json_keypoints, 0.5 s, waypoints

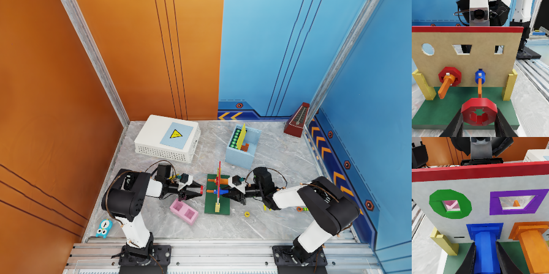R 229 -20 89, 6 95 -31, 100 -7 -3, 24. L 238 93 89, -7 -99 -13, -100 7 0, 37. Camera -127 61 900, 64 0 -77, 0 -100 0
{"right": {"points": [221.2, -133.8, 126.3, 206.9, -18.5, 89.2, 250.6, -21.7, 88.1]}, "left": {"points": [247.0, 211.7, 104.5, 209.5, 95.2, 89.4, 266.5, 90.9, 89.2]}}

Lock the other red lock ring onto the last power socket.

{"right": {"points": [221.2, -133.8, 126.3, 218.6, -19.4, 88.9, 238.7, -20.9, 88.4]}, "left": {"points": [244.7, 197.0, 105.1, 226.0, 79.0, 89.7, 246.0, 77.6, 89.6]}}
